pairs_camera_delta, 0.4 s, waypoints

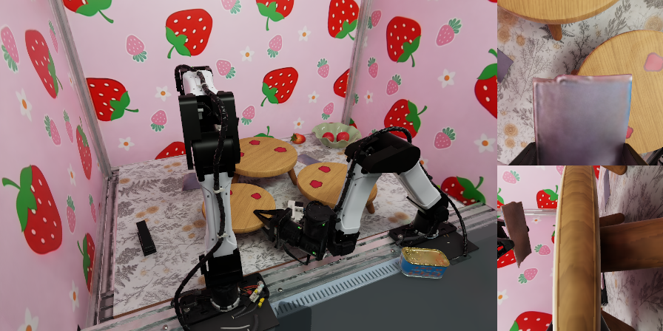R 28 142 798, -79 -31 53, 1 86 51, 19. L -101 -20 824, 14 75 64, 75 34 -56, 68. Camera 612, -1 -86 -51

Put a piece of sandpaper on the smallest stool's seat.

R: position x=-4 y=+11 z=-3 rotation rx=+0.3 ry=-1.0 rz=+0.3 grip=-19 | L: position x=+70 y=+10 z=-18 rotation rx=-0.1 ry=+8.5 rz=+3.3 grip=-11
